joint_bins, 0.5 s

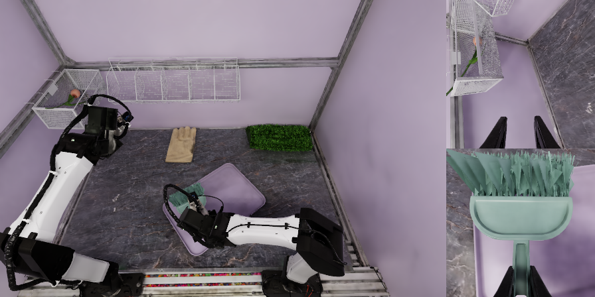R joints 71 88 53 -26 25 35, 186 10 103, 53 28 -80, 47 -88 0, 19. L joints -12 84 93 -53 -39 40, 387 333 339, 66 50 -56, -25 -56 -79, 29. Camera -127 -72 895, 63 -1 -77, -2 -100 0

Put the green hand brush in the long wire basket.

128 128 128 128 128 128 0 128 128 128 128 128 128 83
